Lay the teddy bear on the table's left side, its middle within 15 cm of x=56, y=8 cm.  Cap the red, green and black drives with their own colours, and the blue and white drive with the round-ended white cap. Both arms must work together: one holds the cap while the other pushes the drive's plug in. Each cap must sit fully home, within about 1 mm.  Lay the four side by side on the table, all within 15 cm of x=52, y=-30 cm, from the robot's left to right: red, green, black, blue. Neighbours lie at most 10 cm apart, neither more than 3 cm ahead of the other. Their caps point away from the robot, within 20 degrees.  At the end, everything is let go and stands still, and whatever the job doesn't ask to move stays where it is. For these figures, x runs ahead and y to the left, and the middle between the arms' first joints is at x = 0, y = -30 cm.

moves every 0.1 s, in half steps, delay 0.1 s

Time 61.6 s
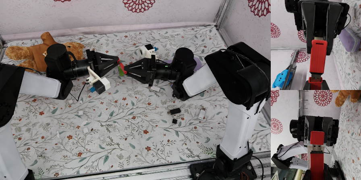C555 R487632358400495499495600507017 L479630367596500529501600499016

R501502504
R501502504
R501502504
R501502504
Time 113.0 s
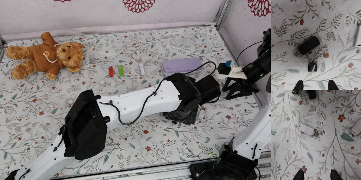C555 R578654351451586486501516599036 L534663331512595528595497470037

L499540510487502508500
L491546505485502510500
L490540497487502510500
L497530494491502505500
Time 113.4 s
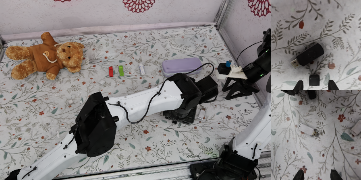C555 R578654351451586486501516599036 L534671334507597523596500471037

L499520492494502503500
L499512492
L499510492
L499508492
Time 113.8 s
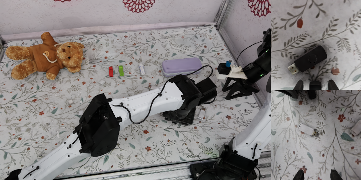C555 R578654351451586486501516599036 L534673334506597522596500470037

L499508492
L499508494
L499508494
L499508494
L499506494
L501502496
L502498498
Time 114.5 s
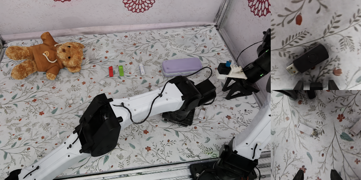C555 R578654351452586486501516599036 L533675333506598520595501470037

L502496498
L502494500
L502496500
L502494500
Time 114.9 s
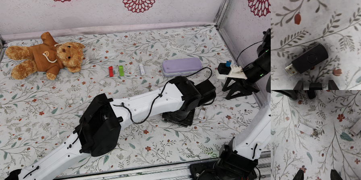C555 R578654351452586486501516599036 L533674333506598520595500470037

L502494500
L502494500
L502494500
L500494500
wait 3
L500498500500500500463
L500498500500500500463
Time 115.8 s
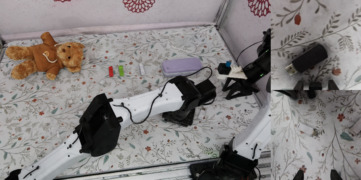C555 R578654351452587486501516599036 L533674333506598520595500470015

L500498500500500500485
L502498500500500498486
L502498500500500498486
L502492500
L502488500503500496490
L502472500503500494490
L502458500505500493490
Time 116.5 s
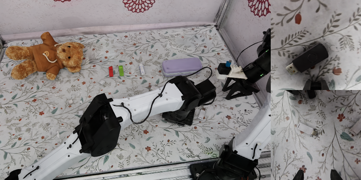C555 R578654351452587486501516599036 L533674333506598520595500470015

L495442505504496484490
L489428511503490474490
L477422525503478460490
L474420541503468446490
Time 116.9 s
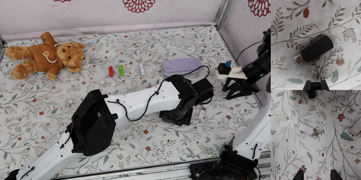C555 R578654351452587486501516599036 L529669332510598519596496472016

R484502498500498498500 L471426553503460434490
R470506496502494498500 L476432557502458428490
R431514489508486499500 L482434556502460424490
R395522484510480499500 L487432555502462422490
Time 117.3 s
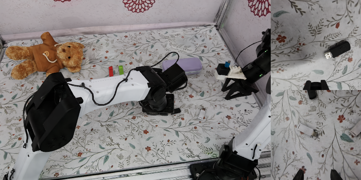C555 R575655350453587486497514599036 L517662338529593522596472492016

R367528484516476504500 L487428555504466422490
R354530493519476507500 L485424554504468422490
R363530500519480511500 L481420554506472422490
R372528505519484513500 L479418554508474422490
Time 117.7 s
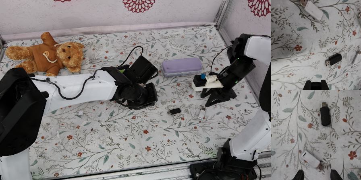C555 R553659344457589483477508597036 L508658345551581529583444510015

R404520509514492514500 L477418551510478425490
R426514510510496513500 L475414551514480425490
R454506512507502511500 L473412551516484427490
R472504510503504508500 L469408548517488430490
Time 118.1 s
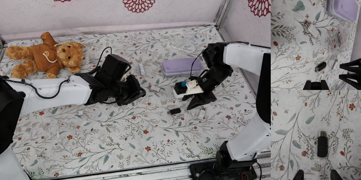C555 R541662344456588485469501595036 L499653351567563539561423520016

R481502506501504508500 L467404548521492432490
R484502502499504506500 L464402544523494432490
R484502500499504506500 L461402539526498437490
R486502498497502506500 L459400537528500439490
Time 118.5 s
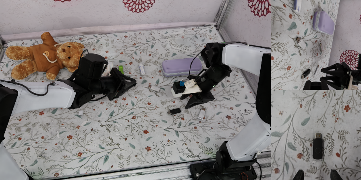C555 R540662345455588486470500596036 L490647359578541548536409520016

R488500500497502506500 L461402533529504445490
R492500501 L462412529529506449490
R496502501 L467432522526508459490
L470450514523510467490
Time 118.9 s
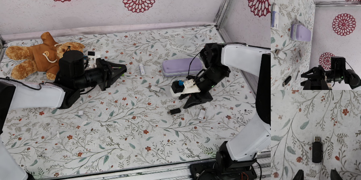C555 R539661345453587487471499596036 L483636367583517553514402510016

L477456505520510472490
L480460501519508478490
L487468494514508484490
L491478493512506487490
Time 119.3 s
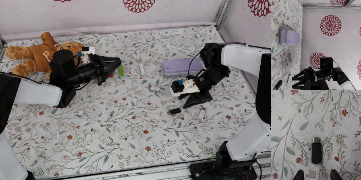C555 R539662345452587486471499596036 L479632369585505552504400503015

L495488491507506491490
L497494492505504493490
L497498492505504495490
L497498492504502497490
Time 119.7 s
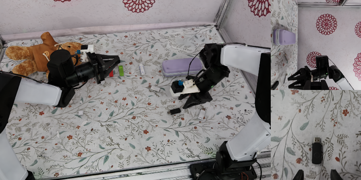C555 R539662345452587486471500596036 L479630369586502551502400502015

L497500492
L497500494
L497498494
L498496498
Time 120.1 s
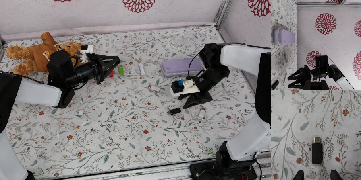C555 R539662345452587486471500596036 L479631369586501551501400501015

hold
hold
hold
hold
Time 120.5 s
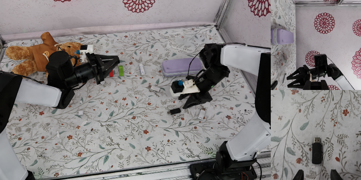C555 R539662345452587486471500596036 L479630368586500551500400499016

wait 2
R498504500
R496510499
R492524499
R488538496502502500500
R487548492
R487552494
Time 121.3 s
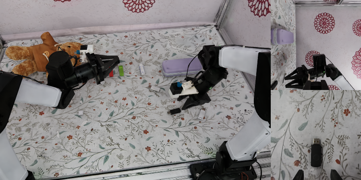C555 R538666344453587486471500596036 L479630368586500551500400499016

R488544502
R491540505
R493530505
R496526501
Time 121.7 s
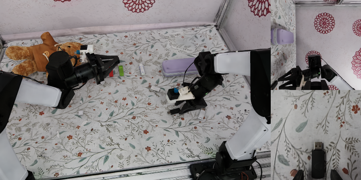C555 R537672344453587486471500596036 L479630368586500551501400500016

R496516499
R496512497
R497508496
R497508494
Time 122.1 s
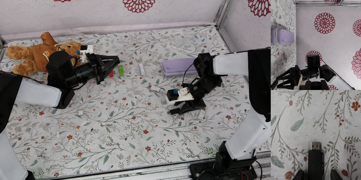C555 R537673345452587488472498596036 L479630368586500551501400500016

R497508492
R497508492
R497506492
R499502496
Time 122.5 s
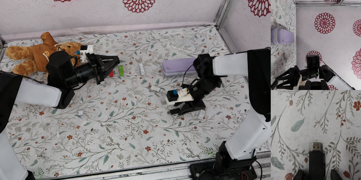C555 R537674344453587487472499596036 L479630368586500551501400500016

hold
hold
hold
R498498500500500500463
